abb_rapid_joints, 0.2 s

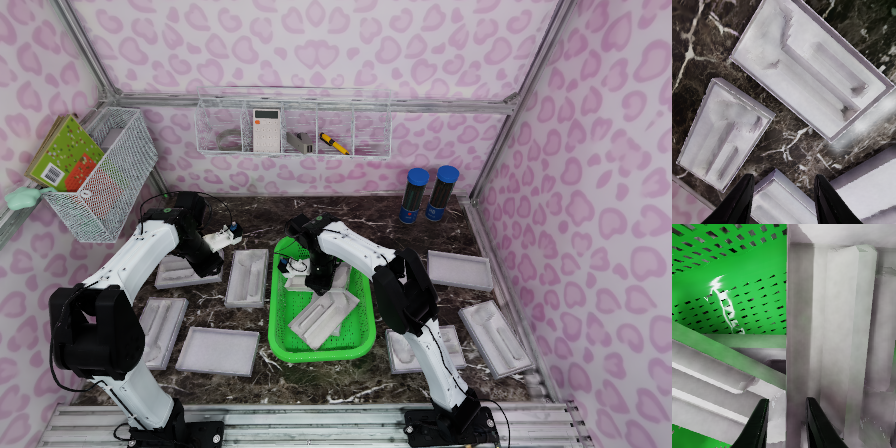R joints 38 131 113 -74 -4 -37, 335 -21 70, -7 2 -100, 97 -25 -7, 25. L joints -5 102 86 -61 1 47, 377 267 140, 21 -4 -98, -77 -62 -14, 44. Camera -109 -32 876, 64 -4 -77, -5 -100 1
T_ROB_R: MoveAbsJ [37.9,130.9,112.8,-73.6,-4.2,-37.3], vmax, fine, tool0;
T_ROB_R: g_MoveTo 24.9;
T_ROB_L: MoveAbsJ [-4.9,102.1,86.0,-61.3,1.1,47.0], vmax, fine, tool0;
T_ROB_L: g_MoveTo 44.0;

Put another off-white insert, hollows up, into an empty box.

T_ROB_R: MoveAbsJ [37.7,130.7,112.4,-73.2,-4.2,-36.9], vmax, fine, tool0;
T_ROB_L: g_MoveTo 43.6;
